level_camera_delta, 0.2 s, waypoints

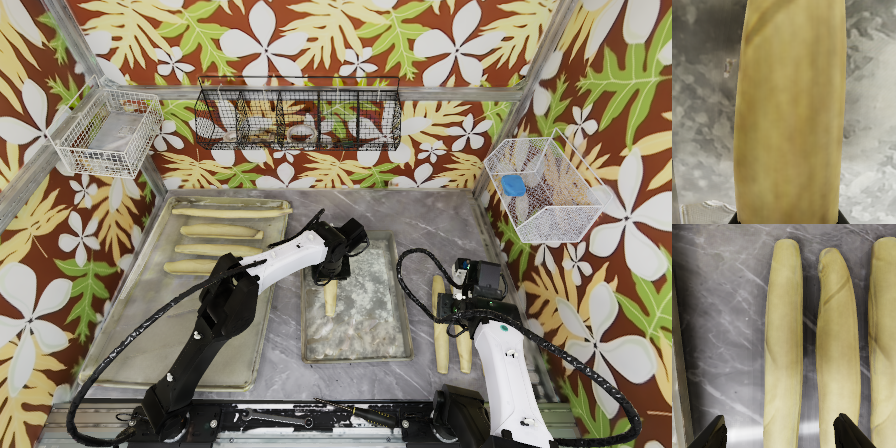R 283 761 348, 4 89 46, 99 1 -11, 54. L -16 837 483, -3 97 22, 100 1 9, 41. Camera 881, 0 78 63, 100 0 0

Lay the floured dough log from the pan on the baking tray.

R500500500500500500499 L474423499503488496459
